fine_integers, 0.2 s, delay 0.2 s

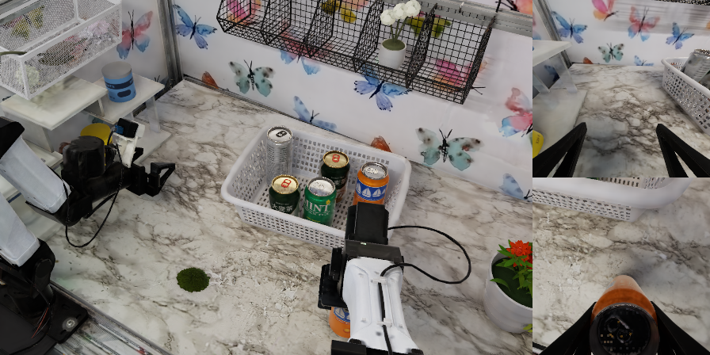R 259 -205 88, 37 15 -92, 36 -93 0, 65. L 352 303 100, 96 -7 -26, -7 -100 4, 93. Camera -229 -328 823, 62 37 -69, 51 -86 0
25887,-20538,8841,-29502,-5443,-6194,6545,35233,30292,9975,24428,-459,18608,9320

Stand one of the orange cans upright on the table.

26114,-20414,9116,-29496,-5442,-6213,8516,35236,30289,9983,24425,-462,18611,9320
